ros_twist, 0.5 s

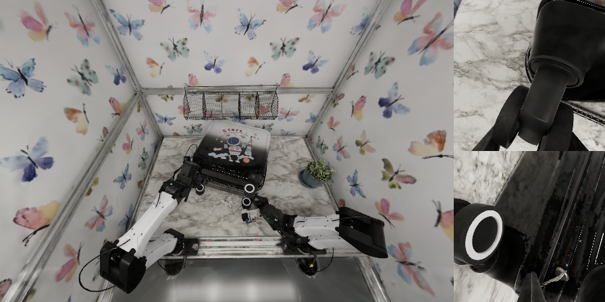R 215 -81 100, 84 40 -36, 25 30 92, 0. L 279 242 191, 66 7 -75, 9 -100 -1, 59. Camera -116 65 897, 63 0 -78, -1 -100 0

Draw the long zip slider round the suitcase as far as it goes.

right_twist: {linear: {x: 0.007, y: 0.046, z: -0.002}, angular: {x: 0.34, y: -0.05, z: -0.30}}
right_gripper: {position: 0.000}
left_twist: {linear: {x: 0.002, y: 0.004, z: 0.000}, angular: {x: 0.02, y: -0.01, z: 0.02}}
left_gripper: {position: 0.024}
